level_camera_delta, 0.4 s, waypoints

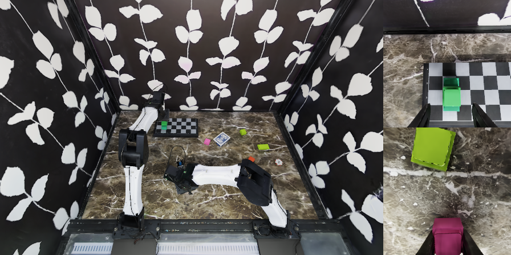R -17 865 326, -6 97 23, 95 -1 32, 31. L -164 762 711, 1 83 56, 100 -1 -1, 52. Camera 884, 1 77 64, 100 -2 0

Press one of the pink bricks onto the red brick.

R550450520500521500486 L500500500500500500501
